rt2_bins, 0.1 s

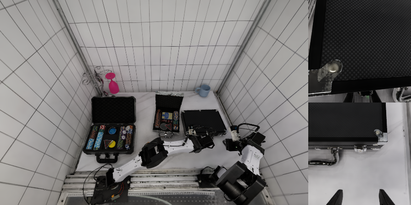R 204 -427 86, 57 2 -82, 3 -100 -1, 49. L 262 -219 23, 64 -18 -75, -1 -97 22, 19. Camera -117 56 888, 64 0 -77, -2 -100 -1

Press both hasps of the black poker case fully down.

0 128 128 128 128 128 128 119 128 128 128 128 128 128 205
